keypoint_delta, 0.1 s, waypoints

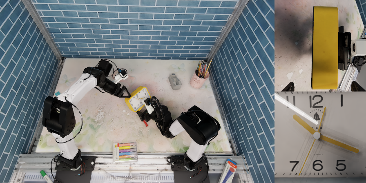R 48 850 412, -66 32 68, 72 1 70, 86. L -55 745 434, 72 68 -8, 55 -64 -54, 77. Camera 909, 2 85 52, 100 -2 0

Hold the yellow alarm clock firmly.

R500499500514503513487503487 L510505499498503505502497499
